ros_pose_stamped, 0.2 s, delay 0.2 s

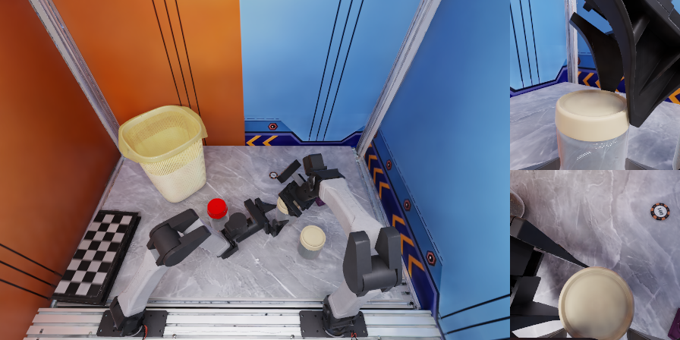R 340 -218 110, 31 39 -87, 76 -65 -2, 65. L 349 -163 50, 52 -85 6, -85 -53 0, 70. Camera -126 -67 881, 64 0 -77, 0 -100 0
right_pose: {position: {x: 0.3401, y: -0.2176, z: 0.1099}, orientation: {x: -0.878, y: -0.402, z: -0.230, w: 0.117}}
right_gripper: {position: 0.0655}
left_pose: {position: {x: 0.3489, y: -0.1632, z: 0.0500}, orientation: {x: 0.598, y: -0.335, z: 0.637, w: 0.354}}
left_gripper: {position: 0.0696}

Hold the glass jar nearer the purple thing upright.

right_pose: {position: {x: 0.3307, y: -0.2063, z: 0.1082}, orientation: {x: -0.944, y: -0.208, z: -0.249, w: 0.062}}
right_gripper: {position: 0.0554}
left_pose: {position: {x: 0.3489, y: -0.1632, z: 0.0454}, orientation: {x: 0.601, y: -0.338, z: 0.633, w: 0.351}}
left_gripper: {position: 0.0598}
